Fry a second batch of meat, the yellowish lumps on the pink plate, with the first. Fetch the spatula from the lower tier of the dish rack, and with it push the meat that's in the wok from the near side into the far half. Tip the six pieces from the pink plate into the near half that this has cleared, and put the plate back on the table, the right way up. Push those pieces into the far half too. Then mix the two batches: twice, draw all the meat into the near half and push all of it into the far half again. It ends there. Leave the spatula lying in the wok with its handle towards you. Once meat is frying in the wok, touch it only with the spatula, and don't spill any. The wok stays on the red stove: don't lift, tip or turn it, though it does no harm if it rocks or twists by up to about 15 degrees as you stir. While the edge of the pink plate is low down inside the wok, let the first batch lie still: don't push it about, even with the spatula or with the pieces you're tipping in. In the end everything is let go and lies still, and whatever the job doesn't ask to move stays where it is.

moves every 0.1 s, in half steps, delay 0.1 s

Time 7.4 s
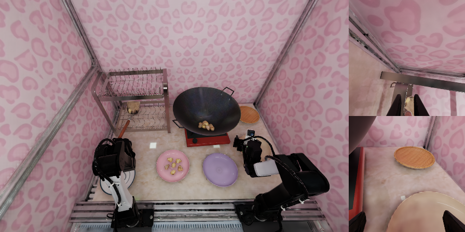C549 R607695372526530592596491475094 L401697372428519567484402510018

hold
hold
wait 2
L501472494504500500490
L500442491512500499490
L505414487513504500490
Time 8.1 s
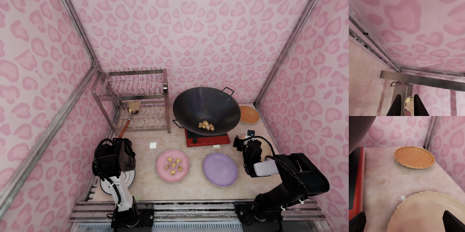C549 R607695372526530592596491475094 L401697372429519568483402511018

L506392485519504503490
L502396488523500503490
L506386489525502509490
L511380488522504514490
L517376486519508515490
